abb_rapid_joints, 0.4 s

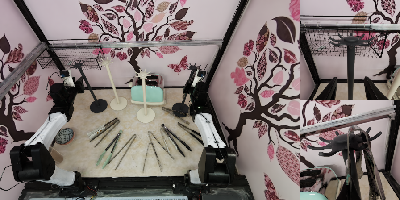R joints -5 84 66 13 -1 11, 481 -335 345, 100 -5 -7, -7 -98 -19, 3. L joints 4 88 69 18 4 -1, 500 326 354, 100 0 -1, 0 -100 0, 45. Camera -108 -95 883, 64 0 -77, -2 -100 -2
T_ROB_R: MoveAbsJ [-4.7,83.9,66.2,13.0,-1.1,11.2], vmax, fine, tool0;
T_ROB_R: g_MoveTo 2.6;
T_ROB_L: MoveAbsJ [4.2,88.2,68.8,18.0,4.4,-0.5], vmax, fine, tool0;
T_ROB_L: g_MoveTo 44.7;

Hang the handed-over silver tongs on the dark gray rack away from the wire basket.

T_ROB_R: MoveAbsJ [-16.1,86.0,68.1,14.8,-35.7,9.7], vmax, fine, tool0;
T_ROB_R: g_MoveTo 0.0;
T_ROB_L: g_MoveTo 45.1;
